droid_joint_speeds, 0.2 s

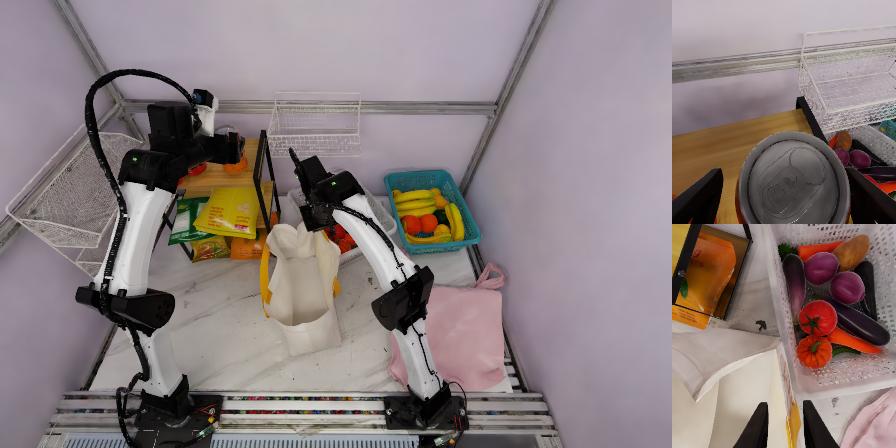R joints 34 125 143 -82 7 11, 413 -36 244, 42 14 -90, 37 -93 3, 24. L joints -13 114 145 -55 -1 0, 512 193 437, 89 -18 -41, -21 -98 -1, 82. Camera -108 -78 883, 63 0 -78, 0 -100 1

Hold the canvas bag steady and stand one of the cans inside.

[-0.01, 0.09, 0.00, 0.02, 0.00, -0.01, 0.75, 0.01, -0.01, -0.03, 0.02, 0.01, 0.00, 0.13]
